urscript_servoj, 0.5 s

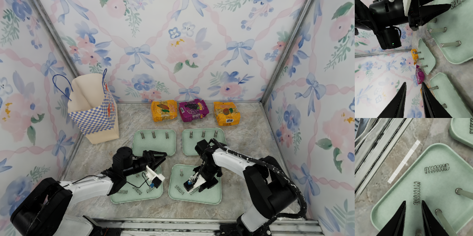R joints 27 93 52 -54 -24 -97, 182 -133 44, -25 33 -91, 83 55 -3, 31. L joints -33 84 29 38 30 102, 284 21 152, 42 -87 -25, -7 25 -97, 30. Camera -103 -56 878, 64 1 -76, -3 -100 -3
servoj([0.4753, 1.6175, 0.9106, -0.9399, -0.4167, -1.7013]) # right
rq_move(170) # right
servoj([-0.5763, 1.4577, 0.5100, 0.6600, 0.5159, 1.7803]) # left
rq_move(173) # left

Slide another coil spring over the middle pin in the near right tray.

servoj([0.4741, 1.6694, 0.8701, -0.8292, -0.4238, -1.6967]) # right
rq_move(171) # right
rq_move(170) # left
